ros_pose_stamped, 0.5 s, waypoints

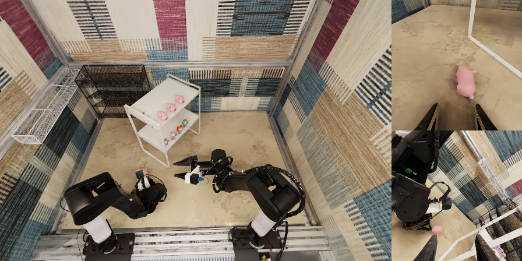R 234 18 203, -2 100 -1, 66 2 75, 47. L 272 201 24, 85 32 -42, 36 -93 0, 42. Camera -117 -60 898, 63 -1 -78, -3 -100 -1
right_pose: {position: {x: 0.2344, y: 0.0178, z: 0.2032}, orientation: {x: -0.244, y: -0.666, z: -0.658, w: 0.254}}
right_gripper: {position: 0.0472}
left_pose: {position: {x: 0.2716, y: 0.2011, z: 0.0239}, orientation: {x: -0.828, y: -0.154, z: -0.531, w: 0.097}}
left_gripper: {position: 0.0420}

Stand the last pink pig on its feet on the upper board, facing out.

right_pose: {position: {x: 0.2344, y: 0.0178, z: 0.2031}, orientation: {x: -0.245, y: -0.666, z: -0.657, w: 0.255}}
left_pose: {position: {x: 0.3076, y: 0.1999, z: 0.0171}, orientation: {x: -0.825, y: -0.178, z: -0.529, w: 0.096}}
left_gripper: {position: 0.0430}
